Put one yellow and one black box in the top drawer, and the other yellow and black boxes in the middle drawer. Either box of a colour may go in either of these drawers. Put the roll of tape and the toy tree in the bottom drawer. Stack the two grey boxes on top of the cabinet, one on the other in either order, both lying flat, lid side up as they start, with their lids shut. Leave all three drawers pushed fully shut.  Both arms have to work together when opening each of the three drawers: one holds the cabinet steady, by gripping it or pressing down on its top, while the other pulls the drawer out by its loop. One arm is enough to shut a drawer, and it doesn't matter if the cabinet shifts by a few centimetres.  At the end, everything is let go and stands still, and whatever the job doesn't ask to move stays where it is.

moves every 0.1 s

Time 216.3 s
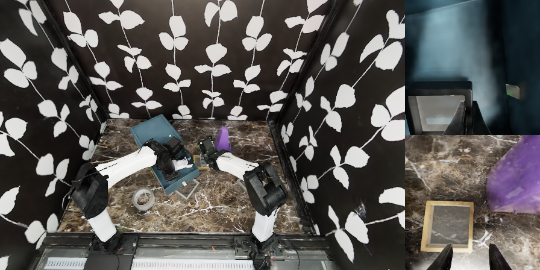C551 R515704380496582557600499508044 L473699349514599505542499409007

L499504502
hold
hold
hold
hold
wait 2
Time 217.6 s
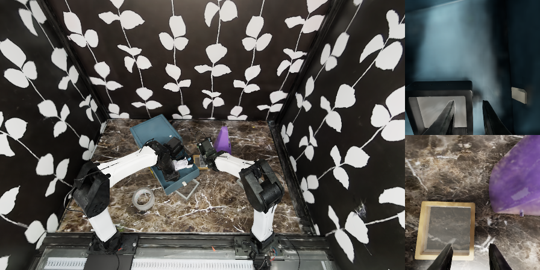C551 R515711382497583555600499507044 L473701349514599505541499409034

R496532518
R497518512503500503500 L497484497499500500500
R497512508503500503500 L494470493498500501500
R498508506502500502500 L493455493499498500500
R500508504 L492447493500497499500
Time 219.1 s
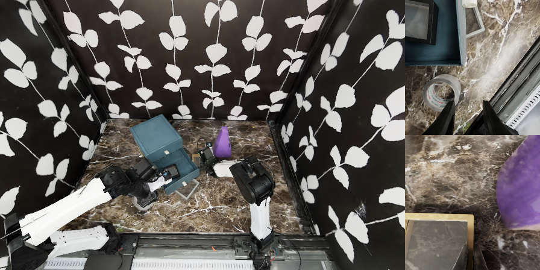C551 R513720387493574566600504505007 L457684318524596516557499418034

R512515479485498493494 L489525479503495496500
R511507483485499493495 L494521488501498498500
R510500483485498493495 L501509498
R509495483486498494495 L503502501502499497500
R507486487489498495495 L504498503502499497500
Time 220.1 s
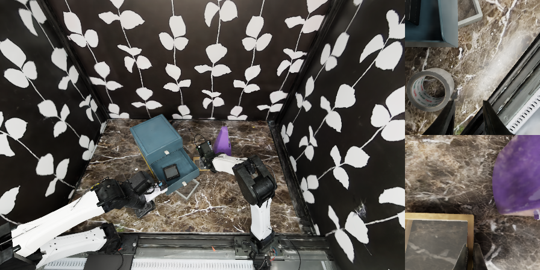C551 R515718383499585553600497506007 L454691313526595518559499419034

R497476508504499503495
R496476509504499503495
R497476509504499503495
R496476509504500503495
R497478509504500503495
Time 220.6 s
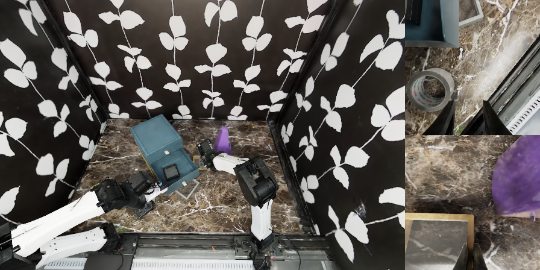C551 R514714384498584555600498507007 L454691313526595518559499420034

R498486506503500502495
R500496502
R501503499
R501503499
R501503499
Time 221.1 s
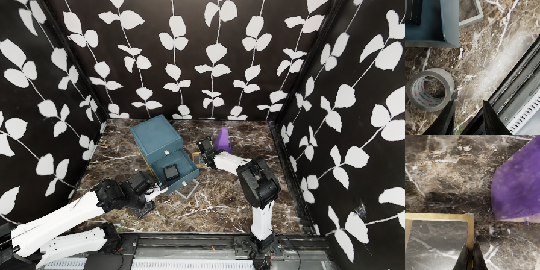C551 R514711385497582556600499507007 L454691313526595518559499420034

R501503500
R500503500
R500503499
R500502500
R500502500
R500503500
R500502500
R500502500
R500502500
R500502500
R500502500
R500502500
R500502500
R503486495497494500495
R507469490494488499495
R512447488494483499495
R513426488496480501495
R510415487500479502495
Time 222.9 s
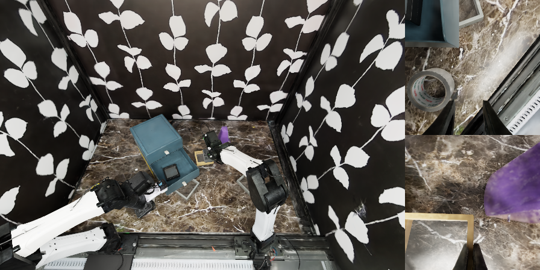C551 R518697384490585551598499520007 L454691313526595518559499420034

R508417484500480502495
R495435479500482501495
R485450477500485500495
R473474473500489499495
R464488470501493499495
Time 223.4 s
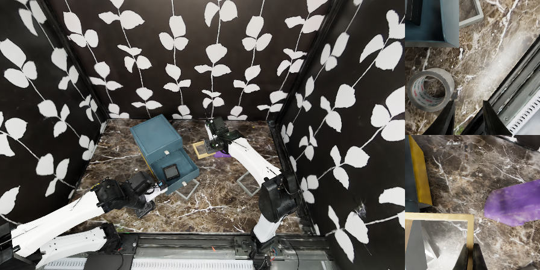C551 R515676380480584551593500536007 L454691313526595518559499420034

R452495463501492499495
R448496461501492500495
R451493462500490500495
R454490466500489501495
R458495479501492502495
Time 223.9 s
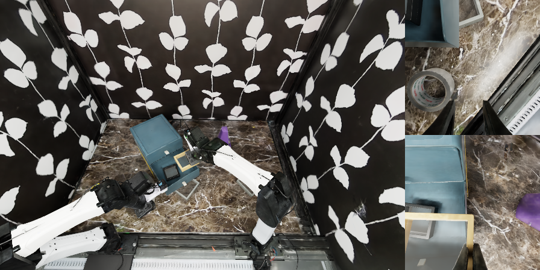C551 R493675366472584547585499552007 L454691313526595518559499420034

R458504489503495503495
R463521495503498503495
R465530499503500504495
R472531500503501504495
R477531500502501503495
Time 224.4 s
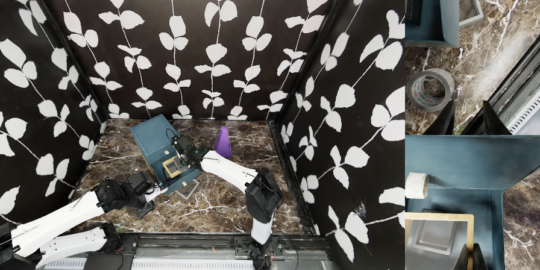C551 R481685364469583546583500556007 L454691313526595518559499420034

R484525500
R489521499501501502495
R494516498501501501495
R497513496500500500495
R498510495
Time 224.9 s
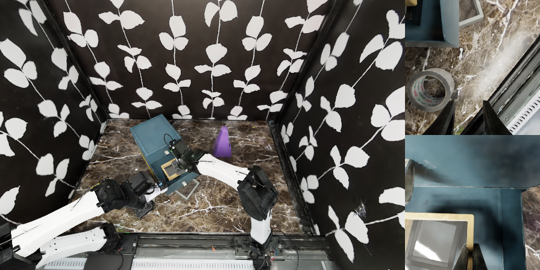C551 R478691364468583547583500556007 L454691313526595518559499420034

R498507495
R498506495
R498506495
R498506495
R498506495
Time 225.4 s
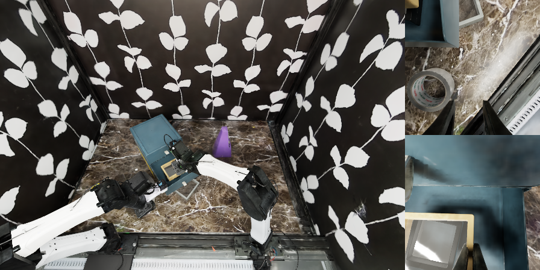C551 R478692364468583547583500556007 L454691313526595518559499420034

R499505496
R499502498
hold
hold
hold
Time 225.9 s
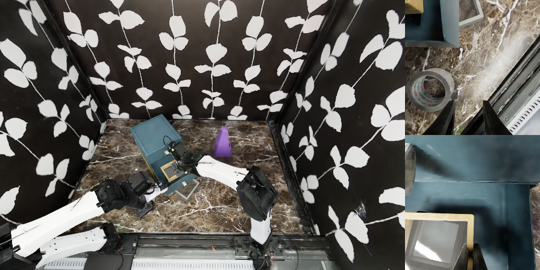C551 R478692363468583547583500556007 L454691313526595518559499420034

hold
hold
R500500500500500500529
R500500499500500500529
R500500499500500500521
hold
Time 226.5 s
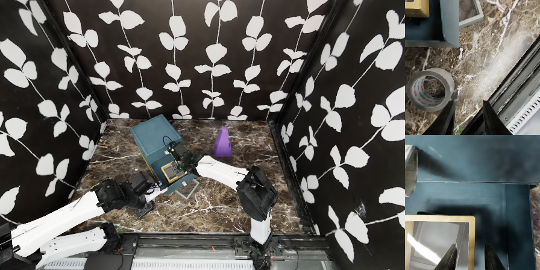C551 R477692363468582547583500556034 L454691313526595518559499420034

R503486499501500499500
R505472498502501500500
R503460498507501503500
R498448500512502507500
R498437498517502512500
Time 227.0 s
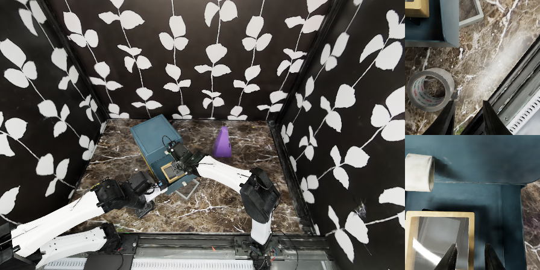C551 R478687361468580551583498556034 L454691313526595518559499420034

R499435495520503515500
R509447484520504516495
R515458475520504517495
R524473464520504517487
R529478460521504519489
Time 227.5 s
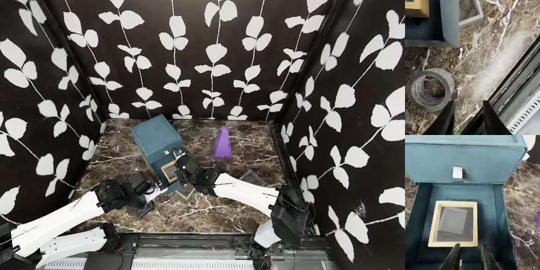C551 R484677349459563566584498555023 L454691313526595518559499420034

R530484465522502520484
R529485473523501521489
R518493491521501520491
R508501502519500517500
R493505513516498516495
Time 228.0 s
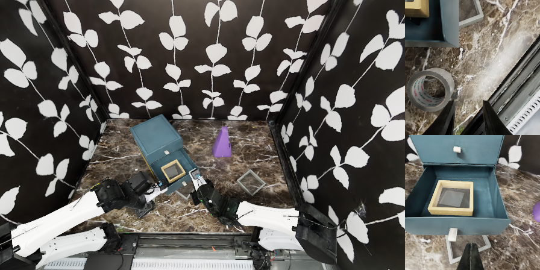C551 R495686337450543575583499555001 L454691313526595518559499420034

R485507517514497515500
R478503522511496512500
R475498524509496510500
R472490529506496507500
R470488533503496504500
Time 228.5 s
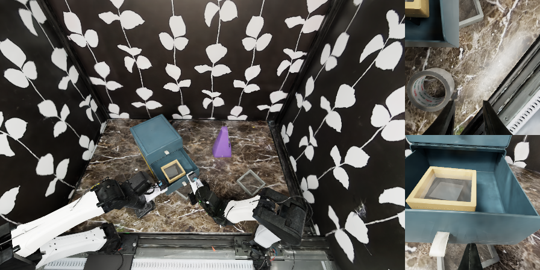C551 R490698344448539576582498557000 L454691313526595518559499420034

R464484543502496503500
R462487548501497501500
R463491551
R466492550501499500500
R471492546
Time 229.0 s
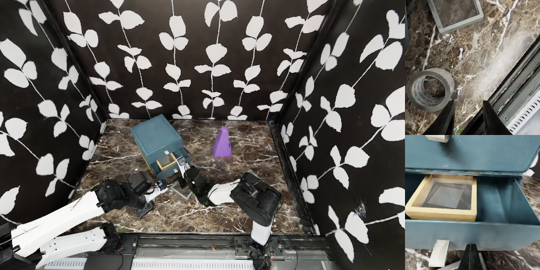C551 R478697361448539576582499557000 L454691313526595518559499420034

R474491543501500500500
R477487538502500501500
R479484534503500502500
R485484526503500503500
R490485519503499503500
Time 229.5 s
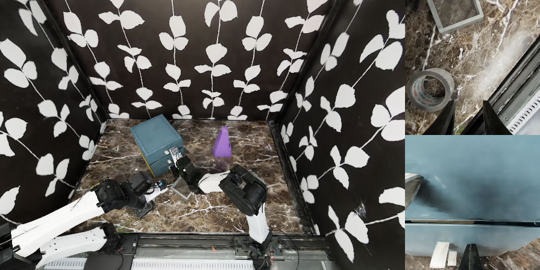C551 R469696374449538577583500556000 L454691313526595518559499420034

R494488513503499502500
R496489510
R497489509
R497489509
R497489509
R497489509
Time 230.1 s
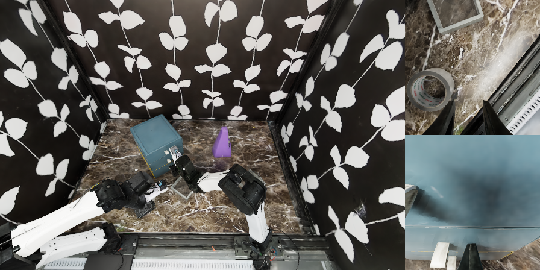C551 R468696375448538577583500556000 L454691313526595518559499420034

R498490508
R498490507
R498491505
R498492503
R498493502
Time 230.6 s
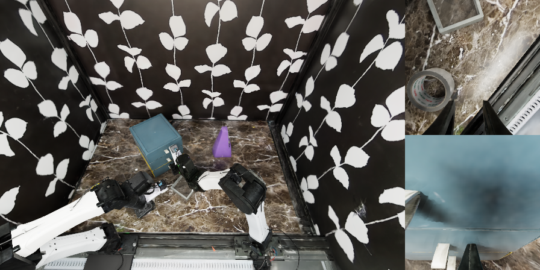C551 R468695377448538576582499557000 L454691313526595518559499420034

R498494501
R498494501
R498494501
R499494501
R499496501
R500497500
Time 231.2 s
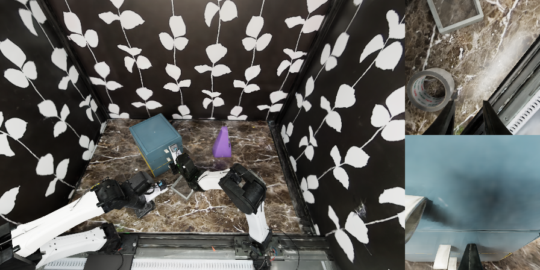C551 R468694377447536577582500557000 L454691313526595518559499420034

hold
hold
hold
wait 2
R514504485499502499500
R527508470499503498500
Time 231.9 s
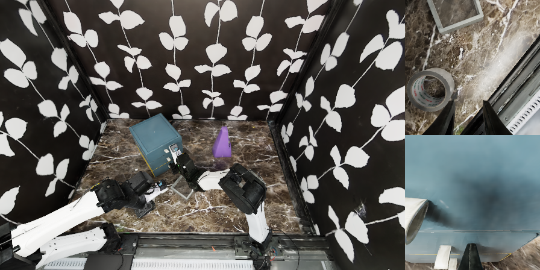C551 R469693376447535578583500556000 L454691313526595518559499420034

R538515467497502496500 L521498516504495496500
R541520472494500494500 L541496532508491492500
R542519494494501495500 L560495545512484487500
R548521510493502495500 L572493554516478482500
R559520529494505495500 L576491555518475479506
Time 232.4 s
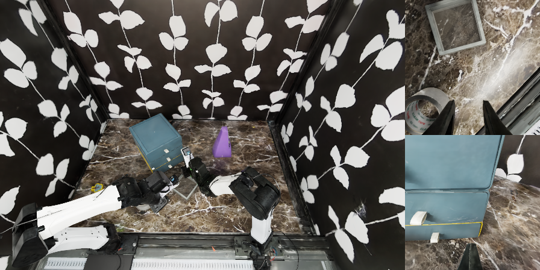C551 R483695374451536579585500553000 L466695320525594524566502425034

R562518536494506496500 L577489555519475478506
R558509535496506498500 L571492549516478480506
R553503533498506499500 L563497543513482483500
R537498522500504500500 L544506531510488487500
R523493515501502501500 L530514521507492491500
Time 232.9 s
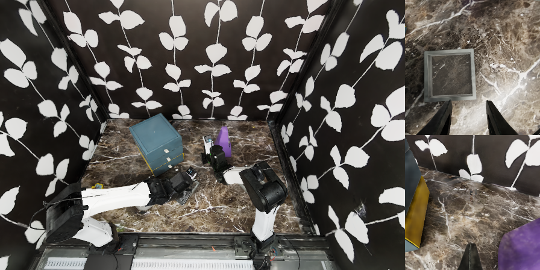C551 R510694393465535587593500537000 L489701333531585543580501440042

R508497504 L514517511504496496500
R500502497498497499500 L503521503501499500500
R498506494497497498500 L499515502
R498508493496497498500 L500508503
R498508493496497498500 L503503504
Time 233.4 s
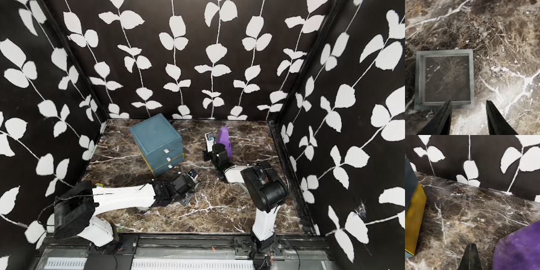C551 R511692395465532588593500537000 L490706334531585544581501441042

R498508493496497498500 L503502504
R499508493496498498500 L502503503
R500507494496499498500 L502503503
R501506495497499498500 L502503502
R501505497 L501502502
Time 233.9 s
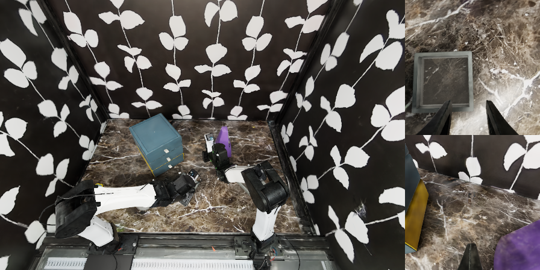C551 R510692394464535586592500539000 L491707334532584544581500441042

R501505498
R501504498
R501503499
R501502499
R500502499
R501502499
R501502499
hold
